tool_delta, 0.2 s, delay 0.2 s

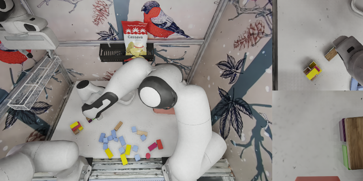R -287 753 440, -1 100 -2, -62 1 78, 29. L -414 302 456, 0 100 -3, 100 0 -1, 78. Camera 881, 0 76 65, 100 0 0

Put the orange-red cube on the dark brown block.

R532547526500498490494 L500500500500500500501
